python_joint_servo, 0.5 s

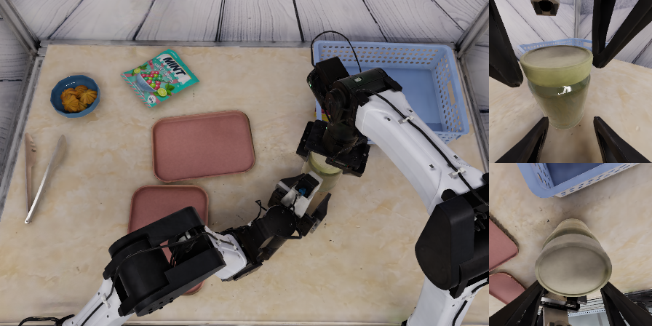R joints 23 113 98 -75 -2 45, 348 -159 125, 0 2 -100, -38 -92 -2, 73. L joints -60 132 58 60 -18 -5, 320 -142 52, 73 -64 -23, -66 -75 -1, 61. Camera 6 12 856, 42 -1 -91, 0 -100 1
right.servo_j([0.401, 1.976, 1.711, -1.306, -0.026, 0.780])
right.gripper.move(0.073)
left.servo_j([-1.050, 2.301, 1.006, 1.041, -0.317, -0.092])
left.gripper.move(0.061)

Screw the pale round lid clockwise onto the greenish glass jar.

right.servo_j([0.400, 1.983, 1.697, -1.305, -0.006, 1.573])
right.gripper.move(0.070)
left.servo_j([-1.050, 2.301, 1.006, 1.041, -0.316, -0.092])
left.gripper.move(0.060)
